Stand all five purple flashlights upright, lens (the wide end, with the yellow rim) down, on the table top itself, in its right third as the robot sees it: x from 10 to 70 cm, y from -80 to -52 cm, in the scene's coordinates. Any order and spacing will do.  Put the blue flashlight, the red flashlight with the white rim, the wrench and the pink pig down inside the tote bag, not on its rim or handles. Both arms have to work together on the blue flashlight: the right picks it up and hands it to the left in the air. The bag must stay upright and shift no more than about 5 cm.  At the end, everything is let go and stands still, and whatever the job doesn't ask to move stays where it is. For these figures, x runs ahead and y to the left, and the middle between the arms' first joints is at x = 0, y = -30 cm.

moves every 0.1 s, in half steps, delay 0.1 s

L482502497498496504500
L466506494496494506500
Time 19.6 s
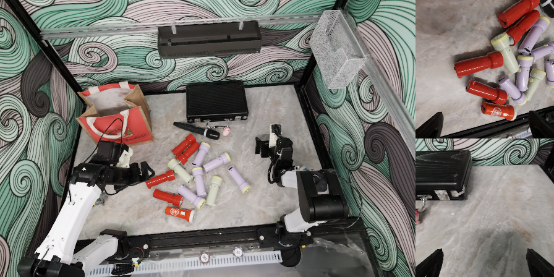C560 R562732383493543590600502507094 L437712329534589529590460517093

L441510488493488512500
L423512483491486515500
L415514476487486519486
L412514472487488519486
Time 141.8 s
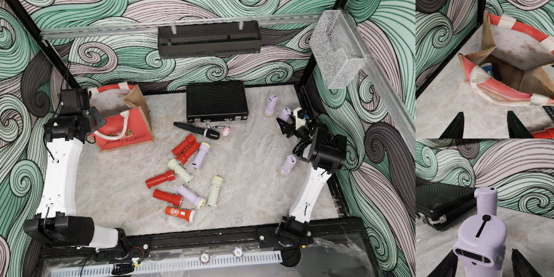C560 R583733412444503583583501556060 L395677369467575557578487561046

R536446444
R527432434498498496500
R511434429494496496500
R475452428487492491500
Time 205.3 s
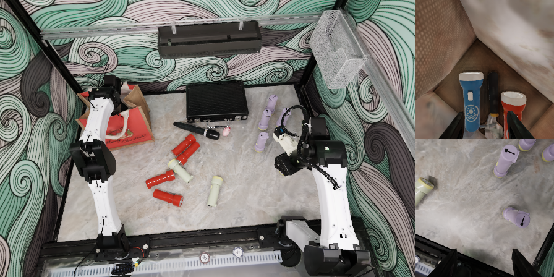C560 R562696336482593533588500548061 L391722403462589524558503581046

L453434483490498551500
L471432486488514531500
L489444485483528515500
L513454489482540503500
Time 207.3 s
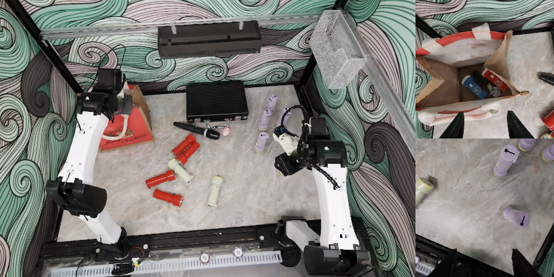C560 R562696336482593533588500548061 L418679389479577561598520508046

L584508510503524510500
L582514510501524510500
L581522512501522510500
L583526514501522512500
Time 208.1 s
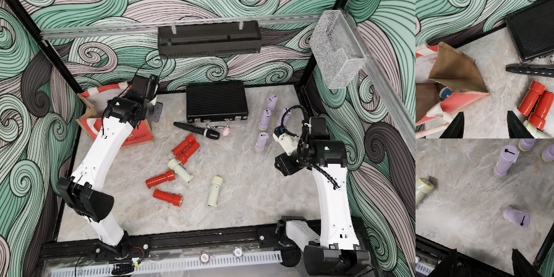C560 R562696336482593533588500548061 L446682386493576564594526480046

L584564528495520512500
L584566526495522512500
L584564526497522512500
L586562526499522512500
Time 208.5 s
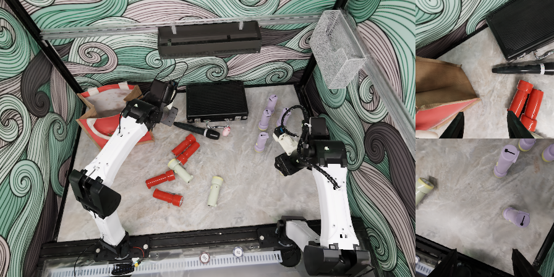C560 R562696336482593533588500548061 L459689387497578563590529467046

L588562526499522510500
L586564526499522510500
L586562526499522508500
L588556526502524506500
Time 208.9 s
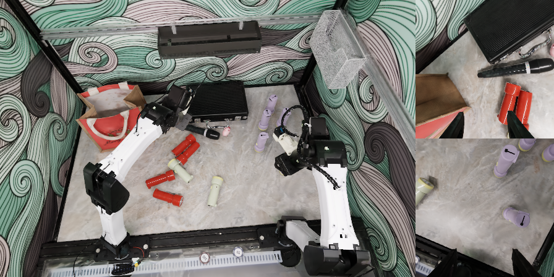C560 R562696336482593533588500548061 L471698388501579561583533456046

L592552527504526504500
L595554525504526504500
L597558525504526504500
L597560523504526502500
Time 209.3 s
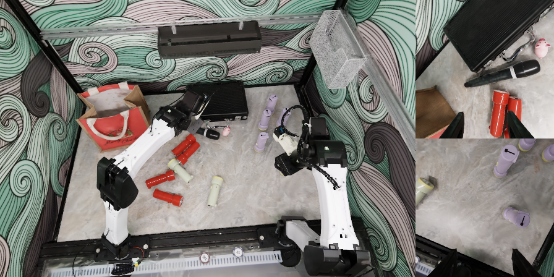C560 R562696336482593533588500548061 L482705388506580560576535445046

L597562521504528502500
L595562521504528502500
L597562521504528502500
L597562519504528500500
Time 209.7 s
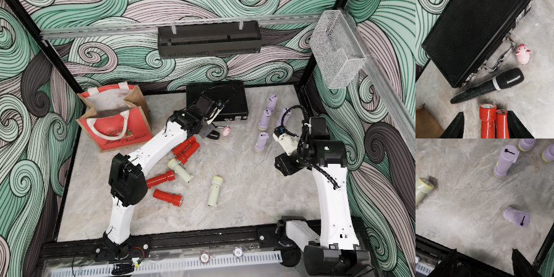C560 R562696336482593533588500548061 L494713389512580558567536435046

L595564515504528500500
L589564514504526500500
L573552513504520500500
L565546513504518500500
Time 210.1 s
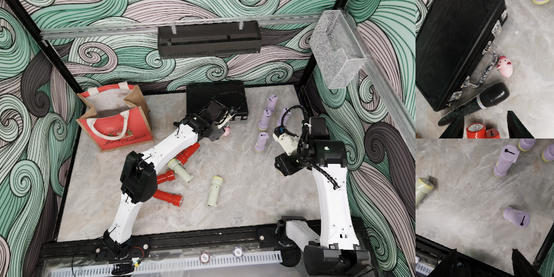C560 R562696336482593533588500548061 L505720390519580557558538427046

L557542512504516500500
L553540512504514498500
L549542509502512500500
L541540509502510500500
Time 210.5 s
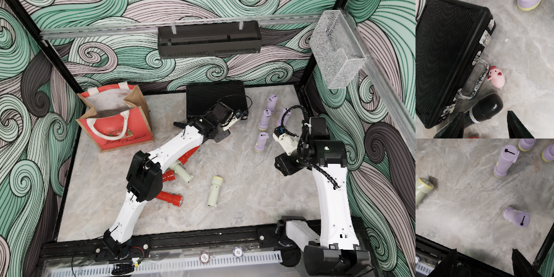C560 R562696336482593533588500548061 L511724390523580556552539424046

L539536509502510500500
L536536507502508500500
L536536507502508498500
L538538507502508498500
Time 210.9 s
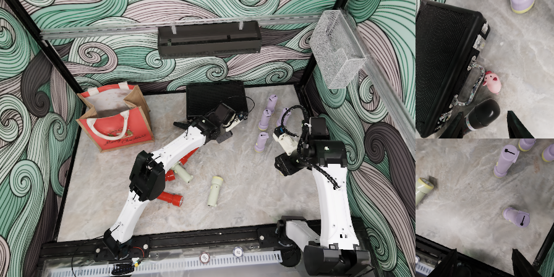C560 R562696336482593533588500548061 L514725391524579556549539422046

L538540507500508500500
L534540506500506500500
L528538506
L520534503
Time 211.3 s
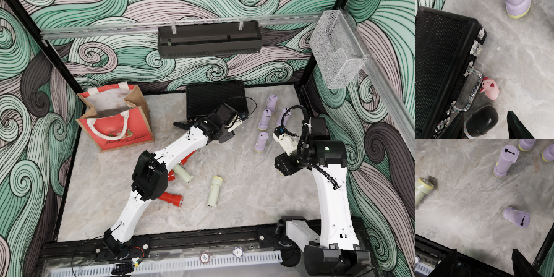C560 R562696336482593533588500548061 L516726391526579556547540421046

L520532503
L520532503
L520532503
L516528503
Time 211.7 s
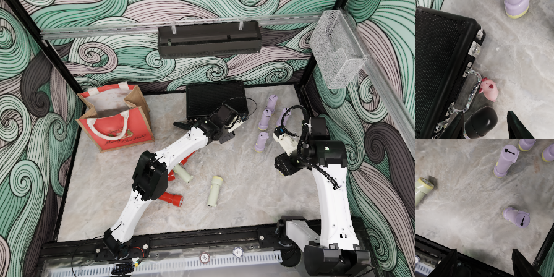C560 R562696336482593533588500548061 L517728391526579555547540421046

L512516503
L506500502
L504490504
L502490504
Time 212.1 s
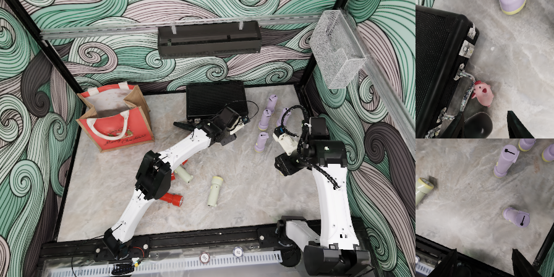C560 R562696336482593533588500548061 L519731391526580555546539420046

L500494502
hold
hold
hold
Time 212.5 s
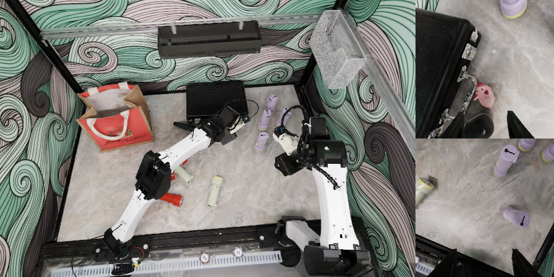C560 R562696336482593533588500548061 L519730391527579555546540421046

hold
L499512510496496500500
L502522522492490497500
L502544530488488499500
L494570526484486501500
L481570513482488505500
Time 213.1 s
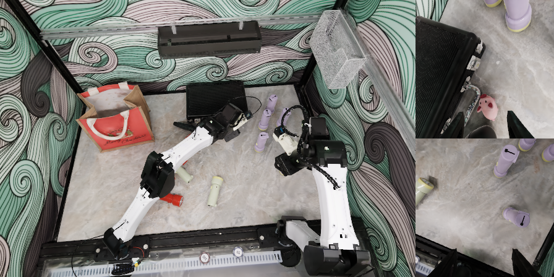C560 R562696336482593533588500548061 L523730396529577557549539422046

L471566508484490505500
L474550506488492503500
L482532505494494502500
L484538505494494502500
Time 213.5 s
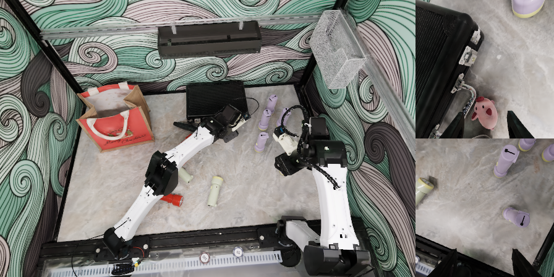C560 R562696336482593533588500548061 L521737398526580554551536422046

L486546503494496502500
L484548505494496502500
L483550507494496504500
L483544507496496502500
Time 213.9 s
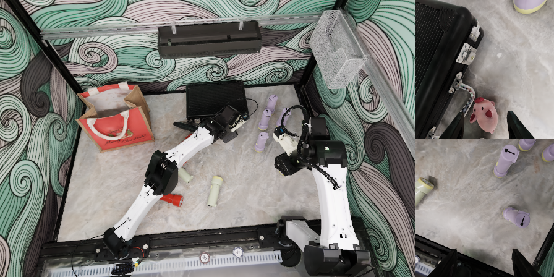C560 R562696336482593533588500548061 L521740398526581553551535422046

L485542507496496502500
L485542507
L485536507
L486536505
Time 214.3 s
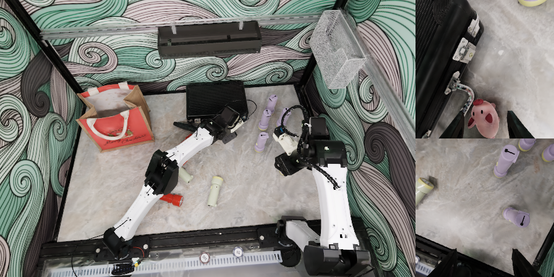C560 R562696336482593533588500548061 L520742399526580553552535422046

L486538503494496504500
L486534501494498504500
L486532501494498504500
L488522501
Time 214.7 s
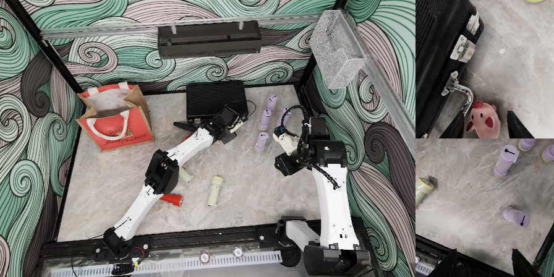C560 R562696336482593533588500548061 L520744399526581553552535422046

L488518501
L490518501
L492516499
L494510498
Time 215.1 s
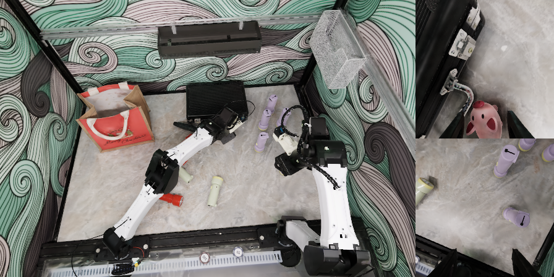C560 R562696336482593533588500548061 L519746400525581552552534422046

L498502496
hold
hold
hold
hold
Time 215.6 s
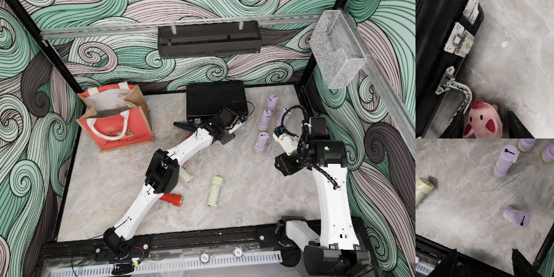C560 R562696336482593533588500548061 L518747400524582552552534422046

L500498498500500500495
L500498498500500500495
L500498498500500500490
L500498498502500500490
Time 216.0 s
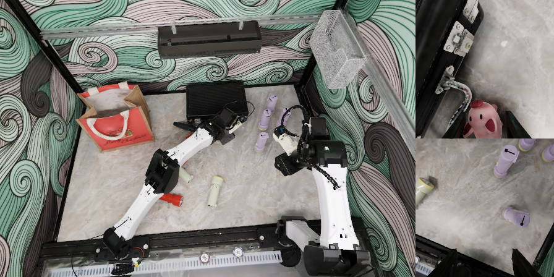C560 R562696336482593533588500548061 L518747400524582552552534422041

L500498498500500500490
L500496500502500500490
L500492500502500500490
L500492500502500500490
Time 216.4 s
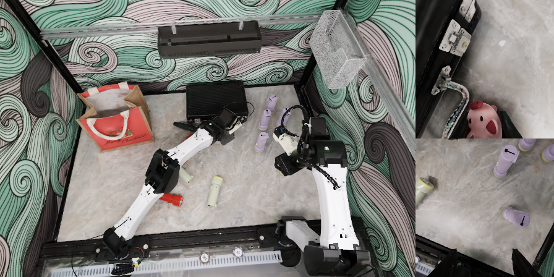C560 R562696336482593533588500548061 L519748399525582551552533421029

L496496500500498502490
L496498500500498502490
L496498500500500502495
L496498500500500502495
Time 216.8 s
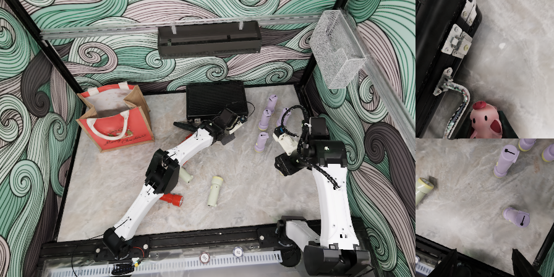C560 R562696336482593533588500548061 L519747399525582552552534422025

L496498500500500502495
L496498500500500502505
L496498500
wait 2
L496498500
hold
L496498500
hold
L500492498
L502486496
L508480495
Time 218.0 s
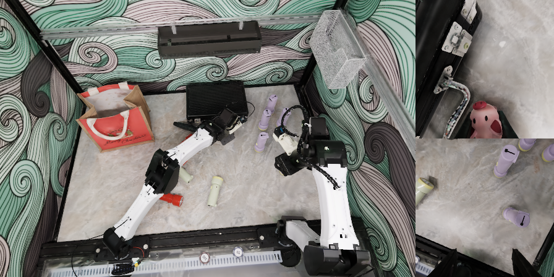C560 R562696336482593533588500548061 L518747399524582551552534422025

L516472497
L526458496504502494500
L536446499507502490500
L539432493507500488500
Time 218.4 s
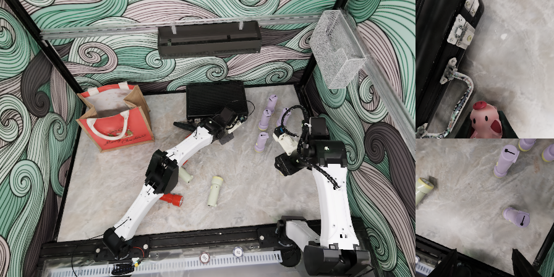C560 R562696336482593533588500548061 L516744398521584550552534422025

L539426483505498488500
L514418475501490486500
L490408473499484486500
L455402479499476484500
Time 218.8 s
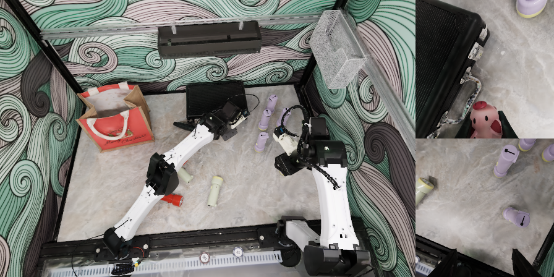C560 R562696336482593533588500548061 L519732395522583552554534423025

L439376490504472476500
L422370503508466472500
L413374518510464469500
L408394522510464471500
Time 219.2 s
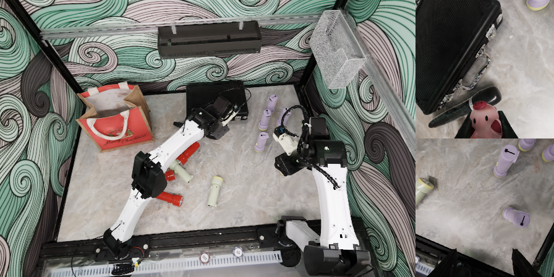C560 R562696336482593533588500548061 L506717390517584552564530430024

L410412520508466472500
L425428517510470475500
L439434516510474475500
L445440516510478475500
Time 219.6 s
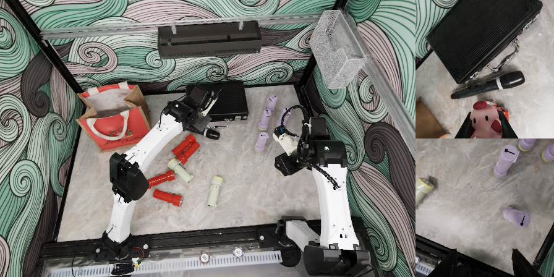C560 R562696336482593533588500548061 L488705391513583555578526443024

L449440518510478475500
L445440518510480475500
L445440518510480477500
L443444514510480477500
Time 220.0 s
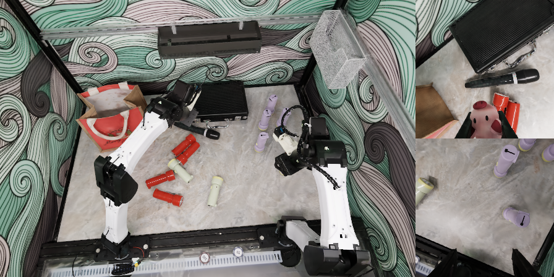C560 R562696336482593533588500548061 L475699393510581558586522454024

L443446512508480476500
L441452512508482478500
L441450514508482478500
L441454514508482478500
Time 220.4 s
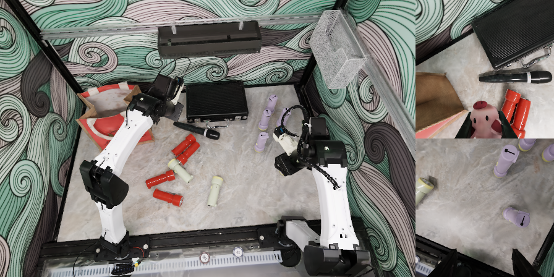C560 R562696336482593533588500548061 L462692394507580560592517465024

L441454514508482478500
L441454514508482478500
L439452514508482478500
L439450516508482478500
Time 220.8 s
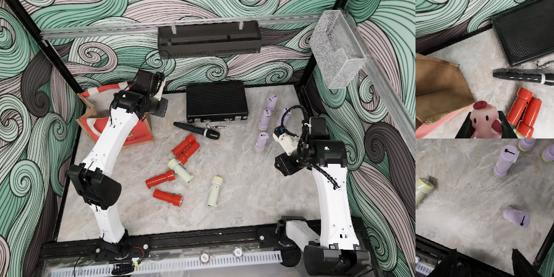C560 R562696336482593533588500548061 L448689394504581559596513477024

L438444520510482479500
L438444522512482479500
L438452522510484479500
L438466522505484480500
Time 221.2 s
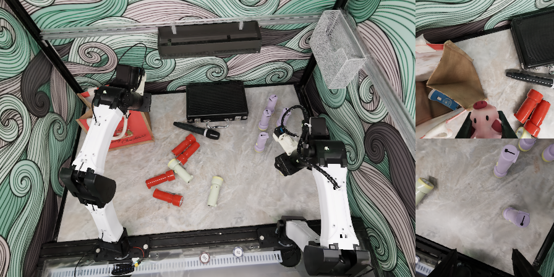C560 R562696336482593533588500548061 L434684395501581559599507489024

L436474524503484480500
L438492530499484482500
L437516534493484481500
L439540534487484481500
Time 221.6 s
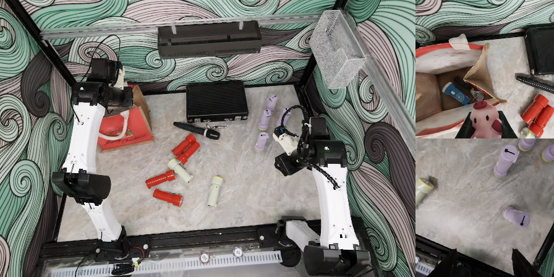C560 R562696336482593533588500548061 L420678395498581559600502501024

L442552530483484481500
L450560527481486481500
L456566527481486481500
L466578524481486481500
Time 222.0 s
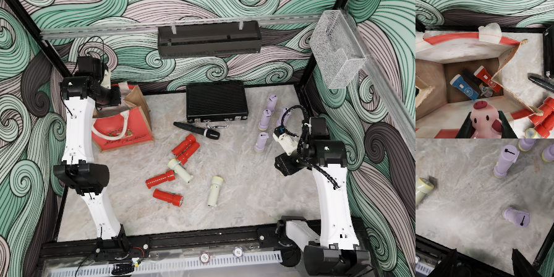C560 R562696336482593533588500548061 L407684397497587550599497512024

L474588522479486481500
L484594521479488481500
L490600523479488481500
L498602524479488481500
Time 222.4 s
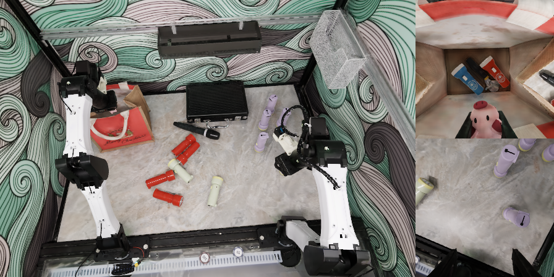C560 R562696336482593533588500548061 L401696396498593537598493520024

L503604520479488479500
L507610517479490479500
L507612513479492481500
L507614517483496483500
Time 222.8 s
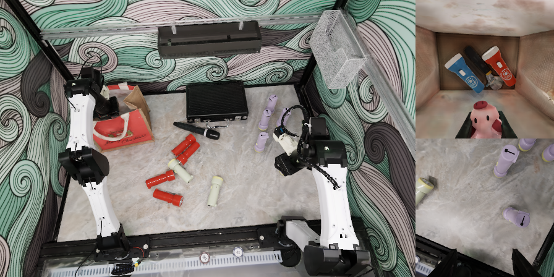C560 R562696336482593533588500548061 L400709395503597524596490527024

L506614525487498487500
L510612527493500491500
L512604529496502494500
L512588529498504496500
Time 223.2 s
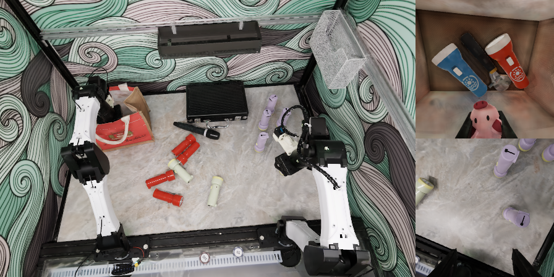C560 R562696336482593533588500548061 L400723394506599514595490529024

L512572531
L512568529502504498500
L512568525
L512562525502506500500
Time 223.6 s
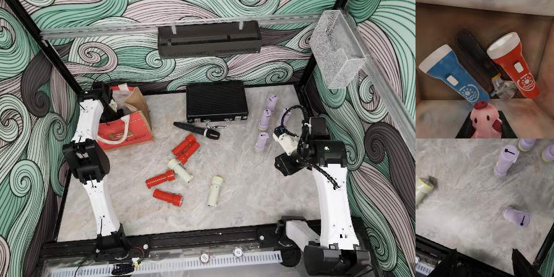C560 R562696336482593533588500548061 L400730395506599513595491529023

L512556525502506498500
L512552525502506498500
L512554523
L512554523502506498500
